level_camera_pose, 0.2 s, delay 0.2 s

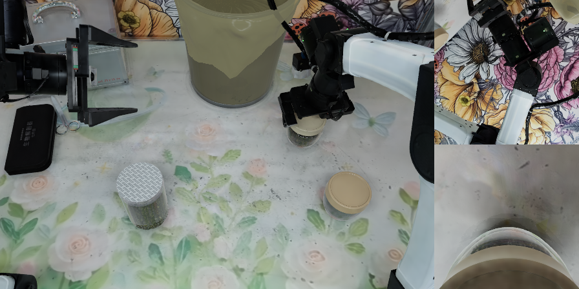R 200 630 524, -5 98 21, 97 0 24, 93. L -132 414 423, 93 28 25, 3 -71 71, 94. Camera 704, 1 81 58, 100 -1 0
R550658381495598521597500524093 L467603356593528525503429571094

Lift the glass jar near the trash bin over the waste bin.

R550658381495598521597500524061 L467603356593528524503429571094
